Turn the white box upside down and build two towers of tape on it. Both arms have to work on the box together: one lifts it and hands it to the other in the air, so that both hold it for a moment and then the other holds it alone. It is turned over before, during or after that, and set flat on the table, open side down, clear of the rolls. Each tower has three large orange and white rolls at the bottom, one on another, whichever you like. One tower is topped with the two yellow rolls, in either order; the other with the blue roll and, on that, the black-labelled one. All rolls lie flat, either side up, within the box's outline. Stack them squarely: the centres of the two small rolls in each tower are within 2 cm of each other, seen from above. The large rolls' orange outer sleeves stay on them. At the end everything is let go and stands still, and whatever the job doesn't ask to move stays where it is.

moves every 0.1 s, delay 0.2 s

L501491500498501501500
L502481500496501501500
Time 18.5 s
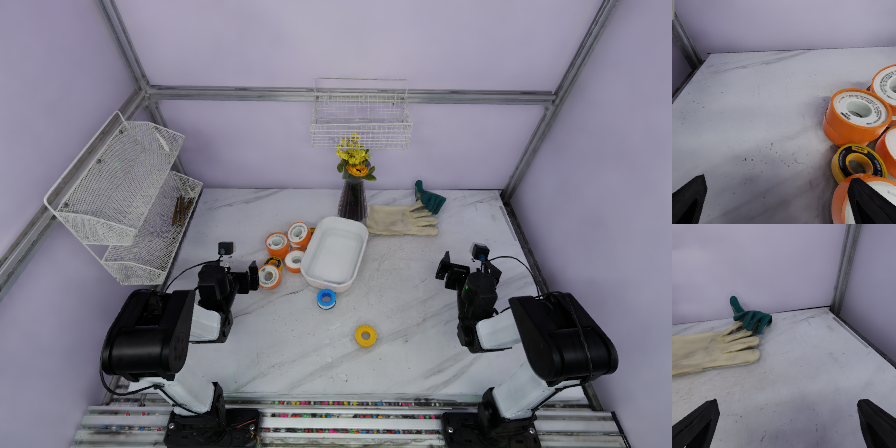C550 R588692383521518596598502478095 L429701384498538593600504501096

L514464501492502502500
L526449504490503504500
L548463502484504505500
L561489496476503506500
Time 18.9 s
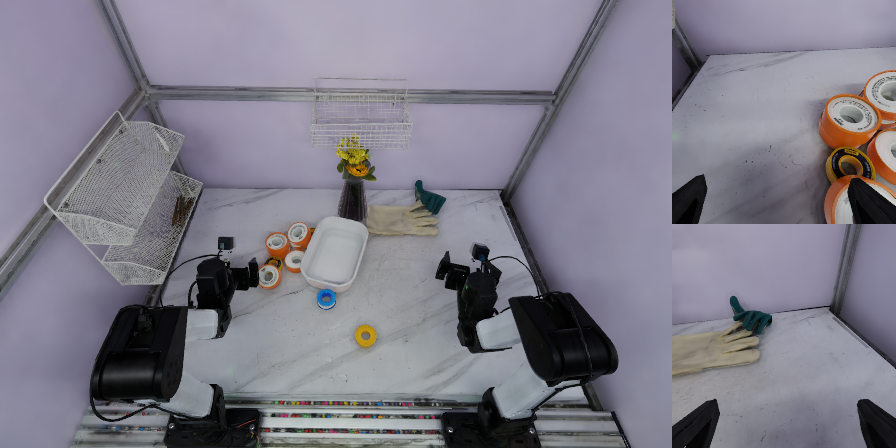C550 R588692383521518596598502478095 L435686386501539592600506496096

L567517491470501507493
L565525489470498508493
L561523491472496509486
L559517493475495510490
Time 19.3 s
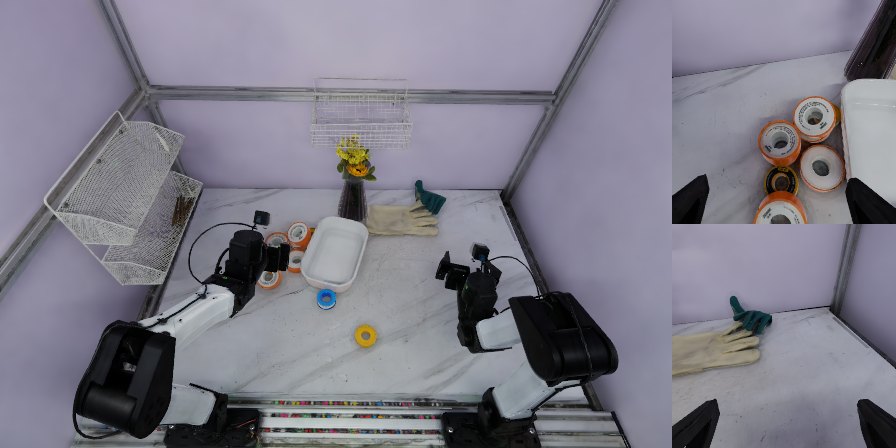C550 R588692383521518596598502478095 L460683386508555583598509485089

L559511495477496510486
L559509494478496510490
L560511493478497510485
L560512491477497510490
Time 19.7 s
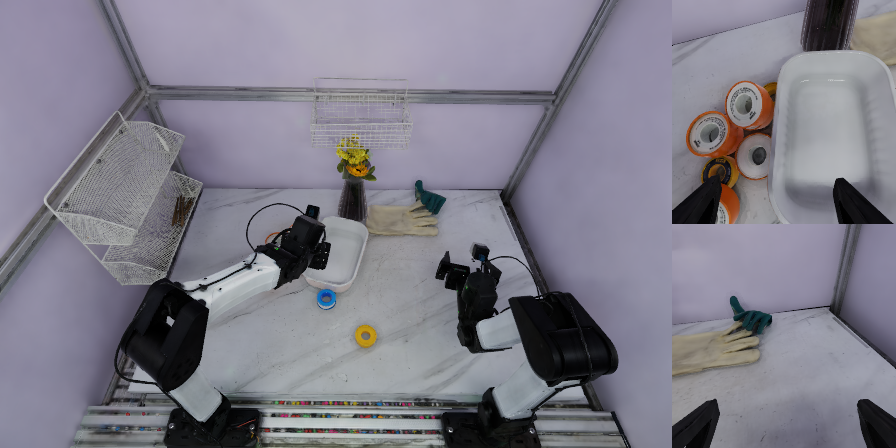C550 R588692383521518596598502478095 L486685387506572570597513479071

L555520490477498511486
L549527488477498511491
L531533486480498511494
L518534485482499510500
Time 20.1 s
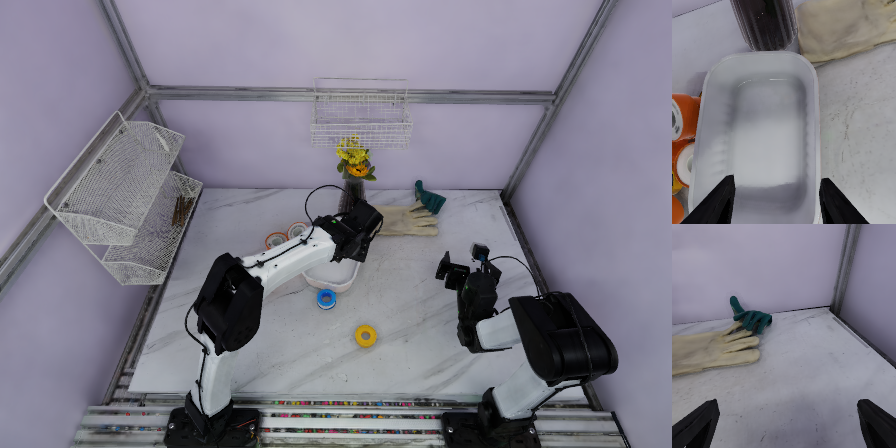C550 R588692383521518596598502478095 L512687389503583556596514474052

L501525484486499508500
L495512488491498506500
L493504491495498504500
L495501494497498502500
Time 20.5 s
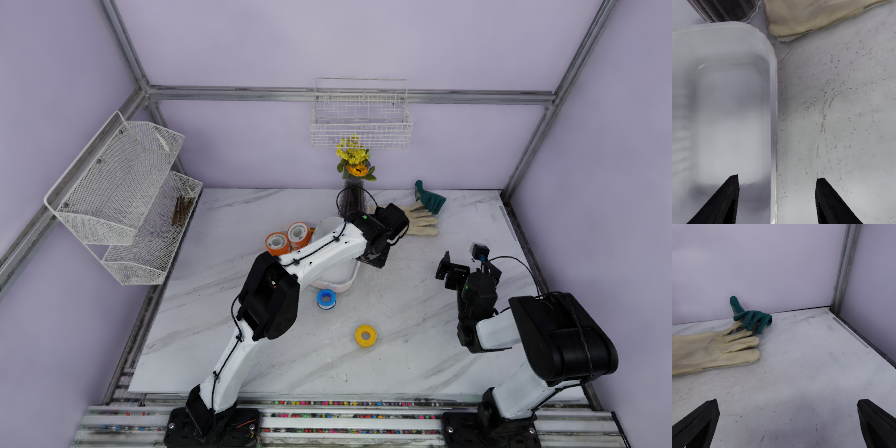C550 R588692383521518596598502478095 L518696386498589545594517472051

L496503495497499502500
L497503496497499502500
L498503496
L499503498
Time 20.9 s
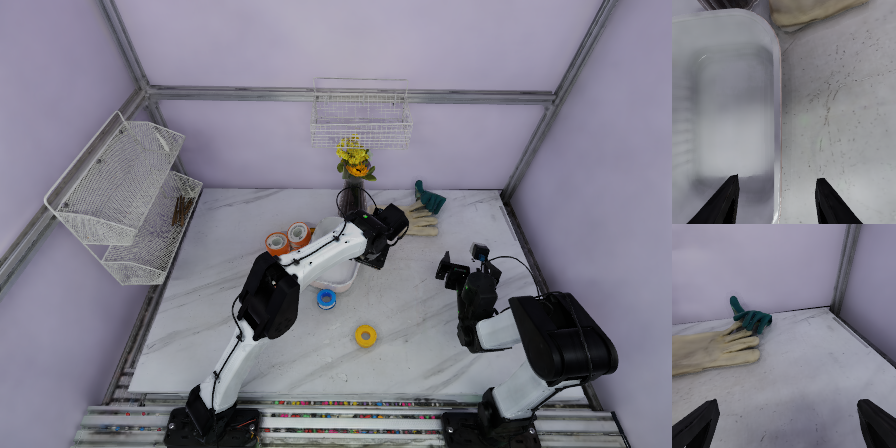C550 R588692383521518596598502478095 L517695386496590544594518472051

L499504498
L500503499
hold
hold
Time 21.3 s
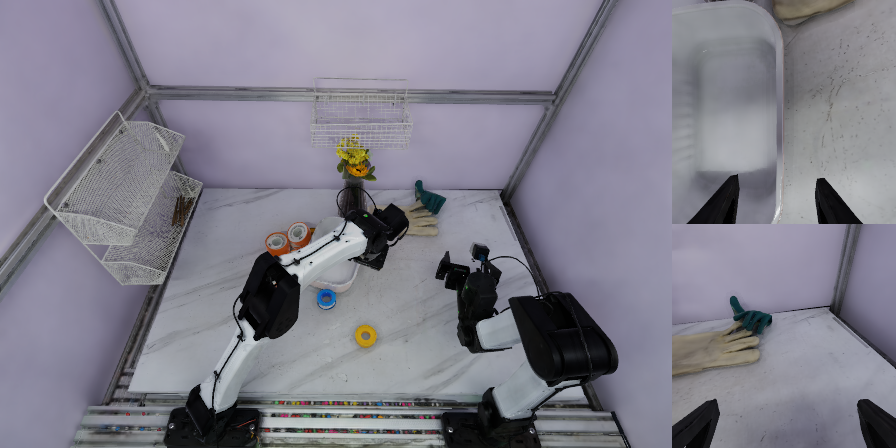C550 R588692383521518596598502478095 L516696385495590543594518473051

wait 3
L501511508
L501523516
L500534521
L499539523
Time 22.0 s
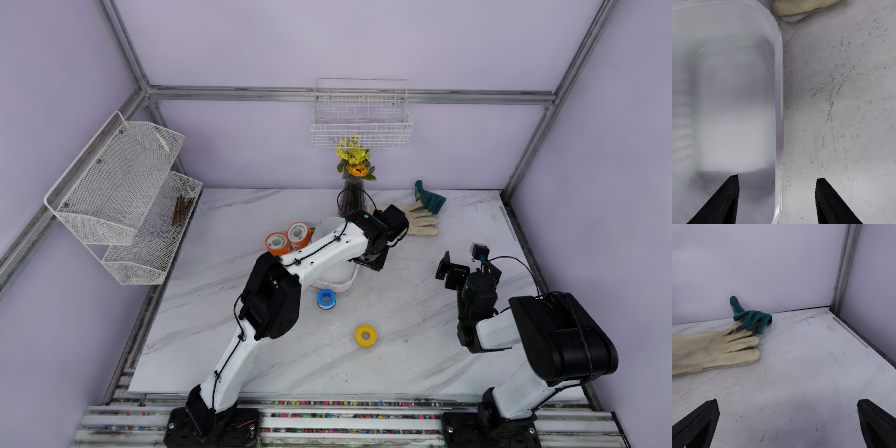C550 R588692383521518596598502478095 L517698386495590542594518473051

L496532521
L495525518
L497515511
L498509506
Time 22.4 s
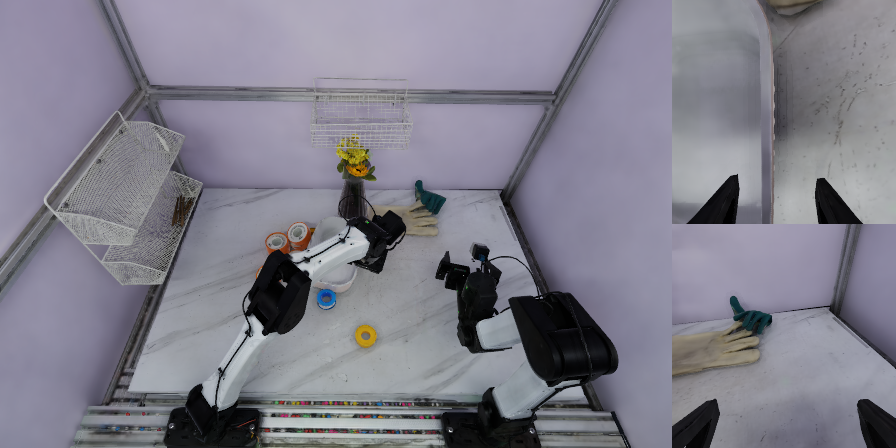C550 R588692383521518596598502478095 L517709391495591542595518473051

L497506503
L496506502
L496505502
L496505501
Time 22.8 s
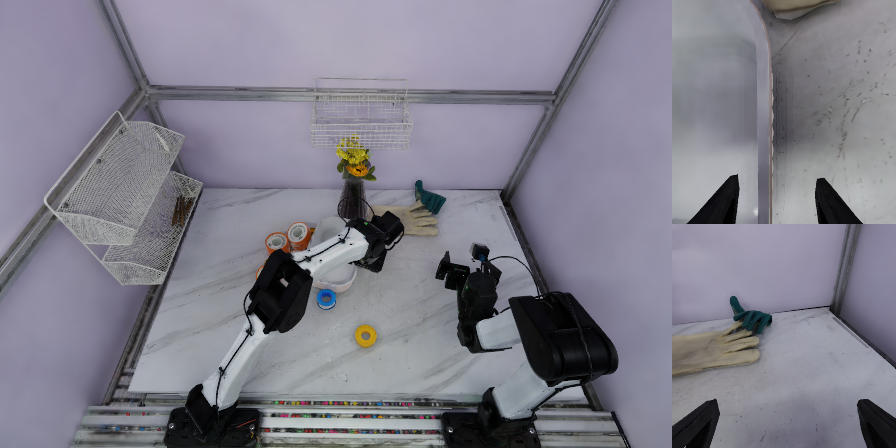C550 R588692383521518596598502478095 L518710392496590543595517473051

L496504501
L496503501
L498500501
hold
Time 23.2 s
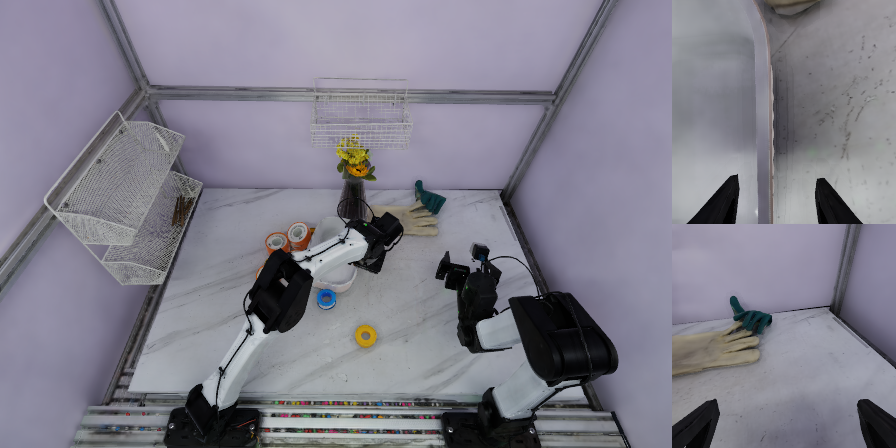C550 R588692383521518596598502478095 L517711392495590542594518472051

hold
hold
L500499500501499500460
L500499500501499500460
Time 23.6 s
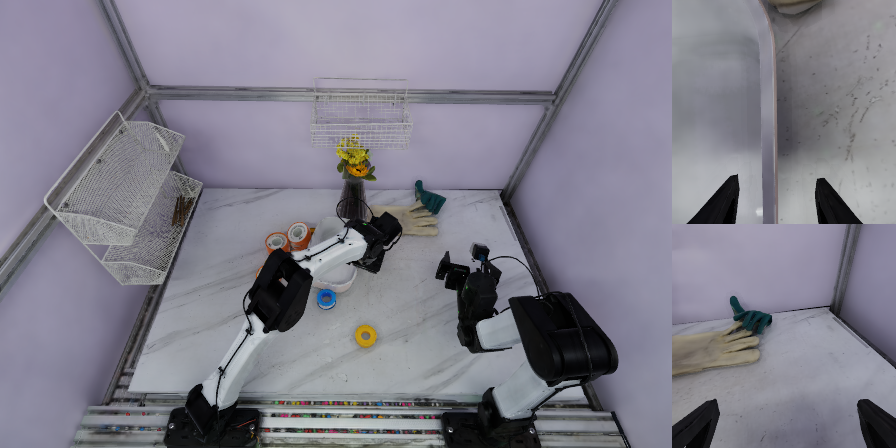C550 R588692383521518596598502478095 L516711393495590542594518472051

L500499500501499500470
L501498500501500500489
L501498500
L500498501
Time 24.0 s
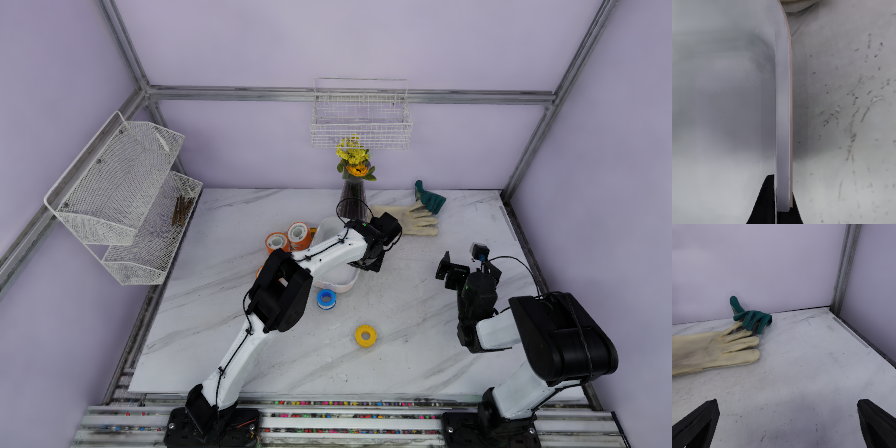C550 R588692383521518596598502478095 L516712393495590542594518472003

L499498501
L502487499
L505477498
L508456491
L512439485
L511439476501497494499
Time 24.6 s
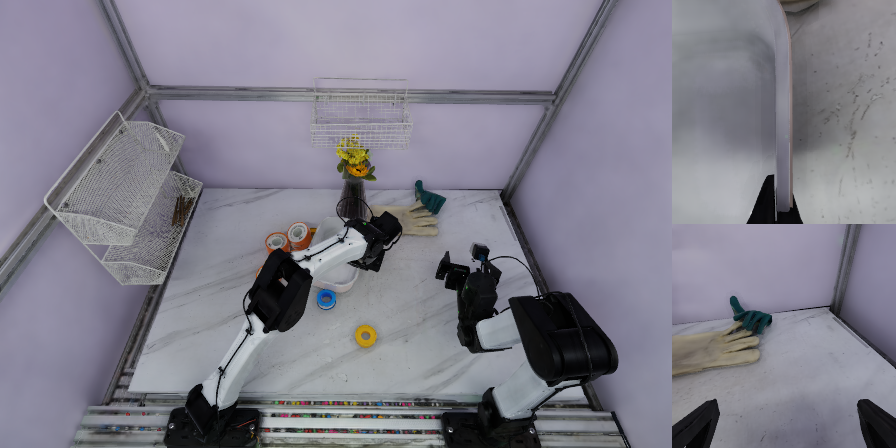C550 R588692383521518596598502478095 L517707392495590542595518473003

L506446470501495490499
L498453470500491483499
L498447476503489475499
L503439484507487468499
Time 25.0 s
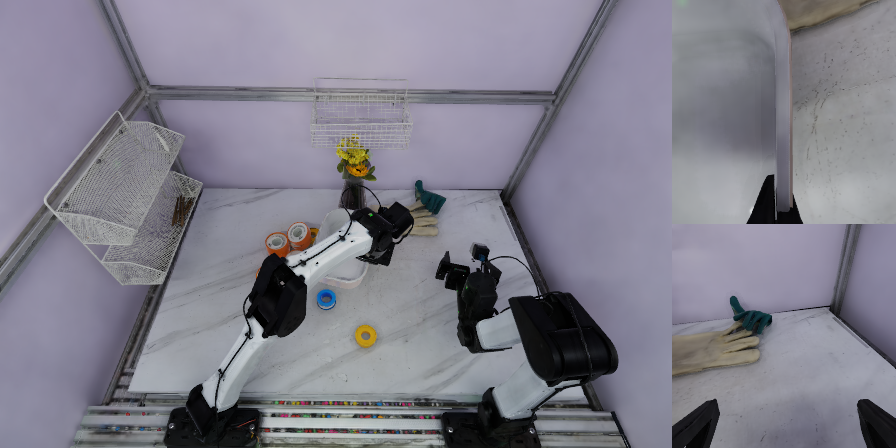C550 R588692383521518596598502478095 L520695384499591541596512475003

L508436489510487464499
R493493494501495500500 L510438493510486462499
R485486488501490500500 L509441495509486461499
R473473477503482501500 L507442498509487461499
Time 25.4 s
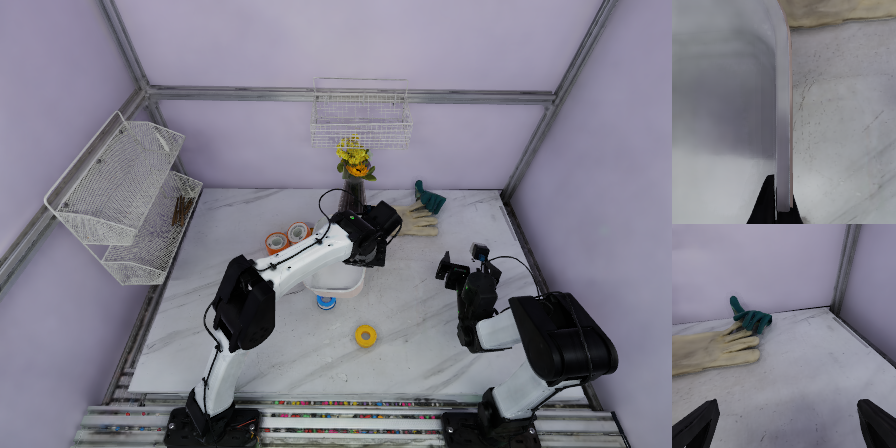C550 R588693382521518596598502478095 L518683377517588545598488487003

R463462472505476501500 L505440499509487461499
R455461467504471500500 L504437499510487461499
R449468465501468499500 L504434499510487460499
R447477463498467498500 L503433498511488460499
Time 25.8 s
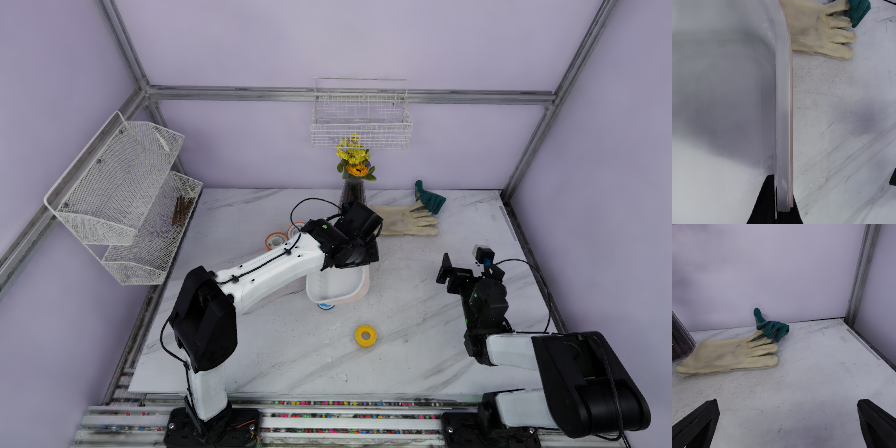C550 R581679375504509600600505496095 L515674373535578552591459501003

R446484462496467498500 L502433499511488460499
R446489460495467497500 L501432499511488460499
R446487460496466497500 L501431498511488460499
R446480459498467498500 L500429498511488460499
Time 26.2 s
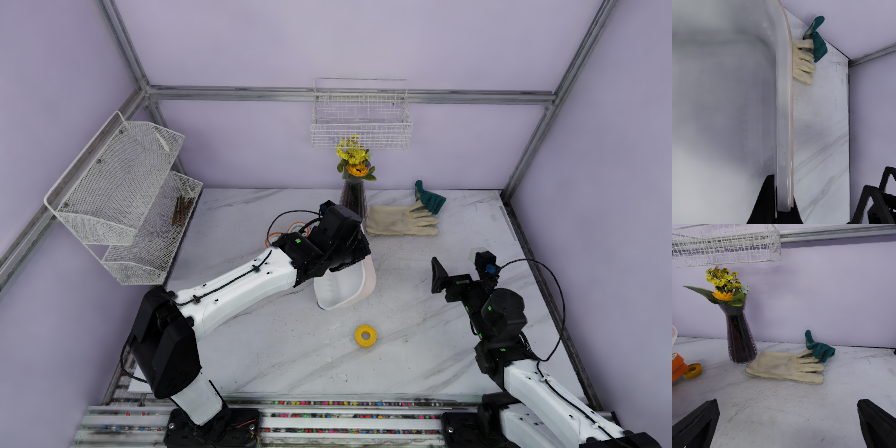C550 R564667362469504595595505531095 L513662370549560563571430511003

R445474458500467498500 L498428497511488460499
R445472455501467499500 L497428496512488460499
R448473455502468499500 L494429496512487461499
R456475460502472499500 L496435496511490466499
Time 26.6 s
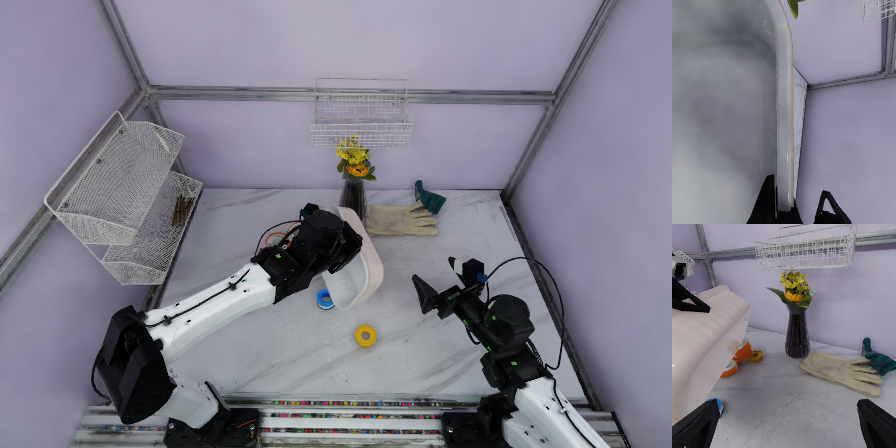C550 R549660351443503582582504557095 L511652369555544571548414515003

R462477464503476499500 L497440497510492470499
R477482477503485499500 L498450499509494478499
R488487486503491500500 L499459498508497484499
R496489494502497500500 L500465498508499488499
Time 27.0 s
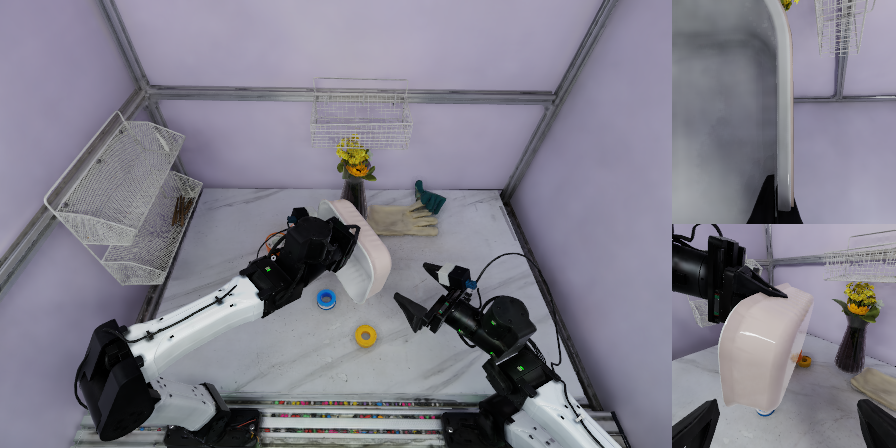C550 R536655341423502564564503577095 L510644368556528578526405516003

R498489496502498500500 L500468497508500490499
R499489497503498500500 L499469497507500491499
R499488497503499501500 L500469496507500492499
R499489498503499501500 L500470497507501493499
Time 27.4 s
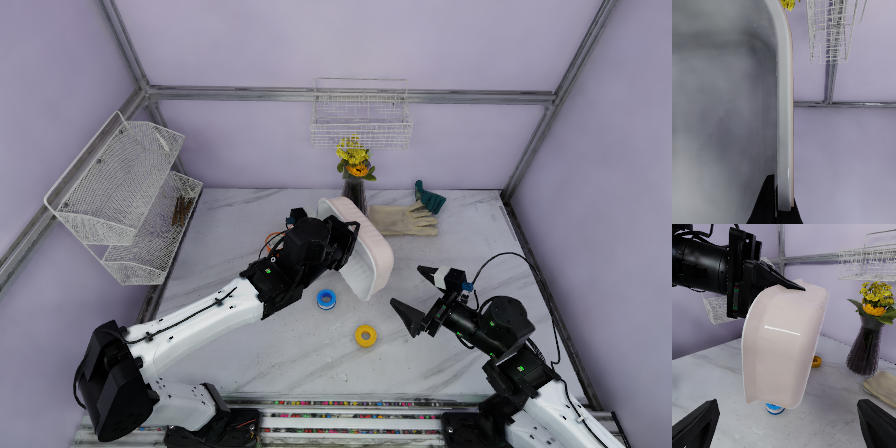C550 R535655340422503563563503578095 L510642368555526579522404515003

R500493498 L500477498505501494499
R500496499 L501486500503500497499
R500498499 L501493500
L501496501
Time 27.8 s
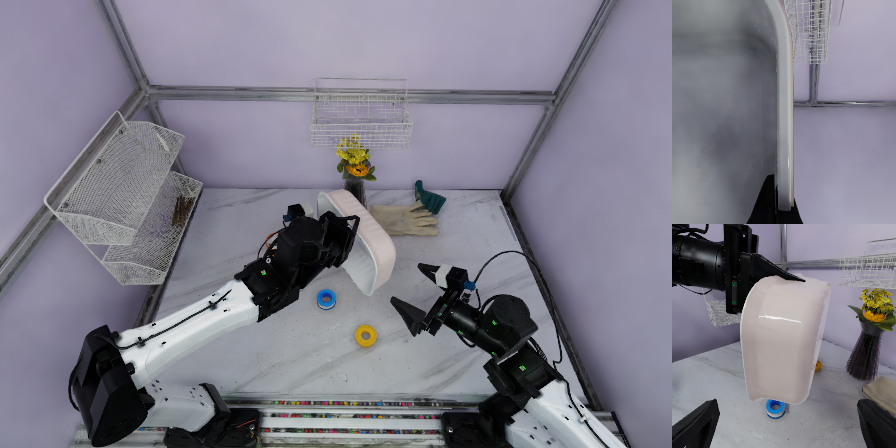C550 R535653340422501562562502578095 L510636368557518580516402510003

L501497501
L501498501
hold
L501504500
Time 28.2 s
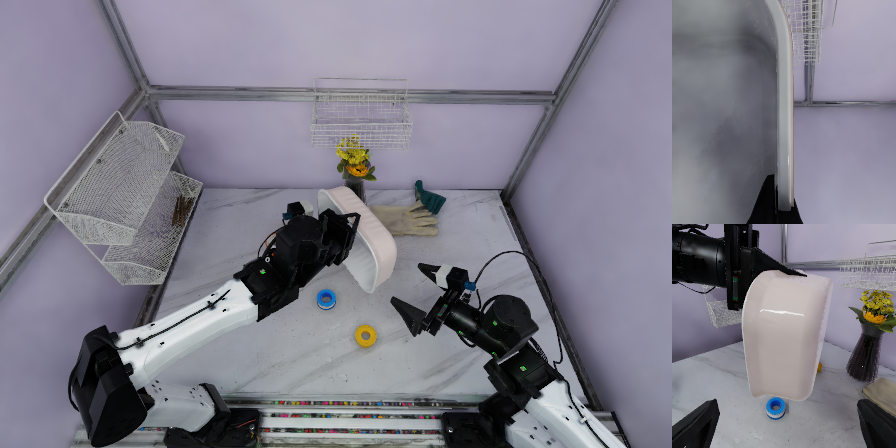C550 R535653340422501562562502578095 L510634368557516580515402509003

L501505500
L501505500
L500505500
L500505501
L500504501
L500504501
L500503501
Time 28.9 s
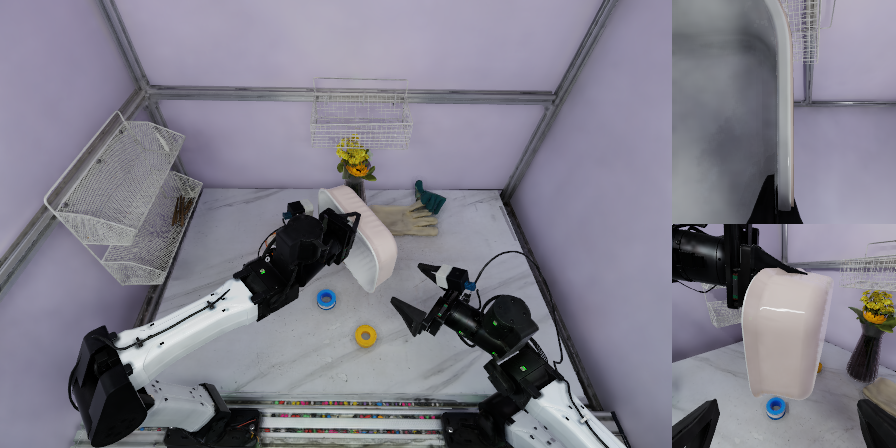C550 R535653339421501562562502579095 L510634367557517580516402509003

L500502501
L500502501
hold
hold
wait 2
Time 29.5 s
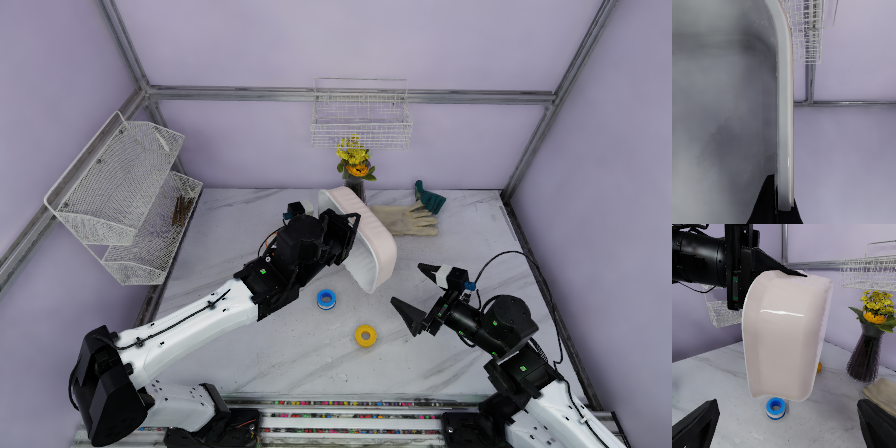C550 R535653339421501562562502579095 L510635368557518580516402510003

hold
R496499507500499501500
R493499514499498502500
R487498518499497502500
R485495518500497503500
R482490511501498504500
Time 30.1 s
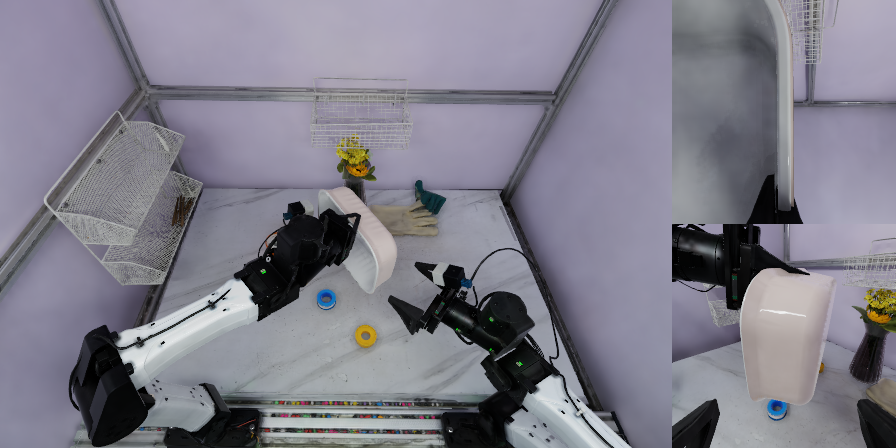C550 R532654342420503560560503580095 L510635368557518580516402510003

R480488506503499505500
R485488501503500504500
R494490503502502504500
R501492505501504503500
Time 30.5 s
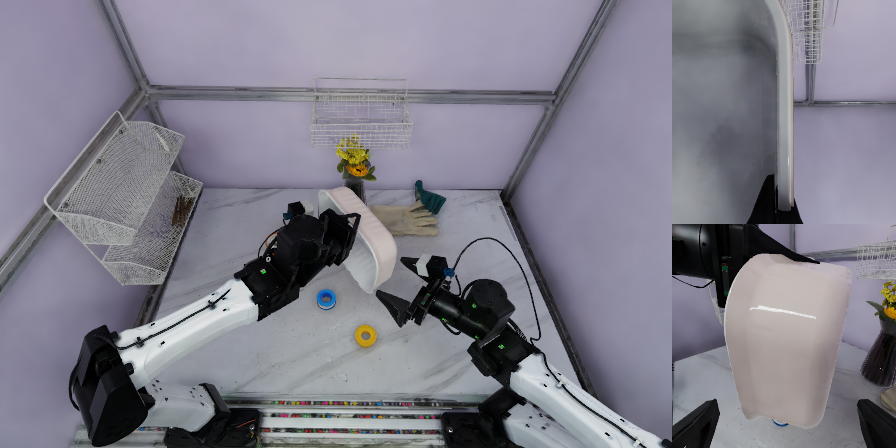C550 R526655344417503556556504583095 L510635368557518580516402510003

R502494505501503503500
R501496504500502502500
R501497503
R501498503
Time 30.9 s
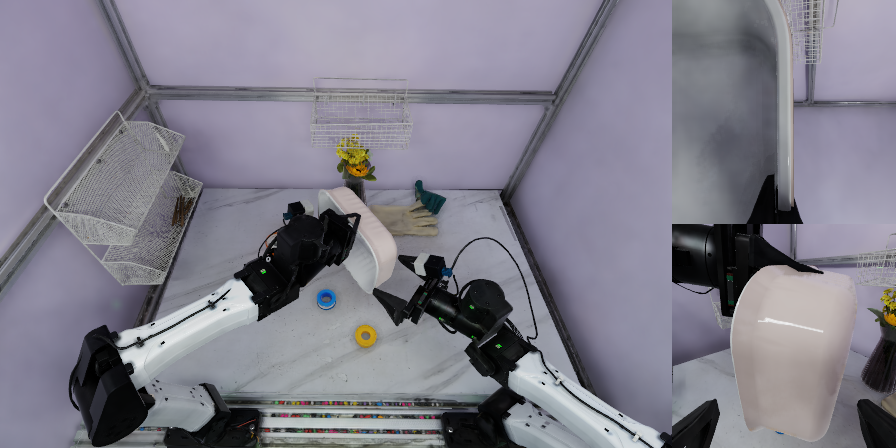C550 R526653345418501557557503582095 L510635368557518580516402510003

R500499502
hold
hold
hold
